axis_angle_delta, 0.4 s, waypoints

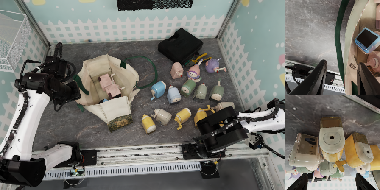R 98 -417 135, 44 22 -87, -41 91 3, 67. L 219 273 207, 32 -2 -95, 28 -95 12, 38. Camera -158 1 873, 49 -3 -87, -6 -100 0

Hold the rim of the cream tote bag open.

right rotation: 0.99 0.14 0.01 0.1; gripper: 6.8
left position: 1.1 -0.2 -1.1; rotation: -0.45 -0.88 -0.16 2.6; gripper: 0.0
